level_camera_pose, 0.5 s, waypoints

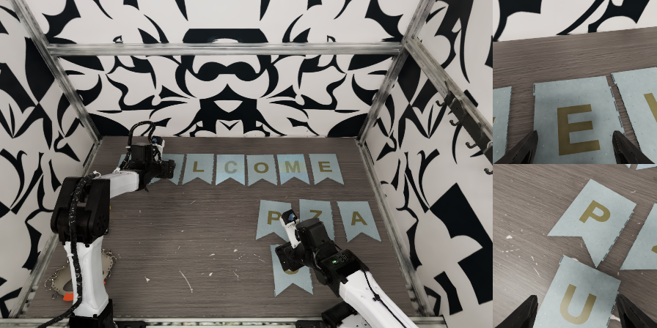R 137 786 330, -27 80 53, 89 1 45, 77. L -313 842 681, 11 65 75, 99 1 -16, 76. Camera 882, 1 78 63, 100 -1 0
R534697333473580553589501545077 L422711420511565575599501484076

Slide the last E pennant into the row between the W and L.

R534697332473580553589501545077 L423709424513561578598502482076
